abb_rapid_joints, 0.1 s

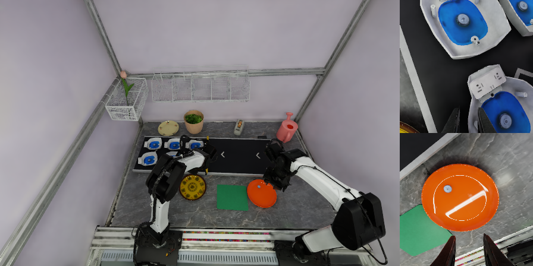R joints 23 90 69 -70 0 52, 246 -202 119, -1 1 -100, -50 -87 0, 31. L joints -29 111 70 -41 -38 -100, 367 217 45, 37 49 -79, 91 -35 20, 20. Camera -100 89 894, 64 8 -76, 9 -100 -3
T_ROB_R: MoveAbsJ [22.7,89.6,69.1,-70.1,-0.3,52.0], vmax, fine, tool0;
T_ROB_R: g_MoveTo 30.8;
T_ROB_L: MoveAbsJ [-29.1,111.5,69.7,-41.4,-38.3,-99.9], vmax, fine, tool0;
T_ROB_L: g_MoveTo 20.0;

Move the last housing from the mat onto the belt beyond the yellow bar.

T_ROB_R: g_MoveTo 31.1;
T_ROB_L: MoveAbsJ [-29.1,107.5,71.0,-43.9,-38.4,-99.8], vmax, fine, tool0;
T_ROB_L: g_MoveTo 20.6;
